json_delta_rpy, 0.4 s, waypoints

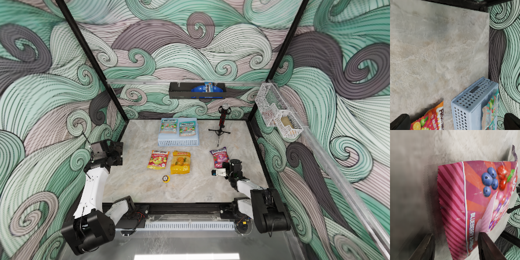R 274 -270 27, 71 14 -69, 68 13 72, 42. L 294 393 197, 72 13 -68, 69 -8 72, 87. Camera -118 -49 894, 64 -1 -77, -1 -100 1

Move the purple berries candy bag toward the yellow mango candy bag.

{"right": {"position": {"x": 24.8, "y": 5.5, "z": -6.8}, "rotation": {"roll": -0.1, "pitch": -0.4, "yaw": -1.1}, "grip": 0.39}, "left": {"position": {"x": 0.0, "y": 0.0, "z": 0.1}, "rotation": {"roll": 0.0, "pitch": -0.1, "yaw": 0.0}}}
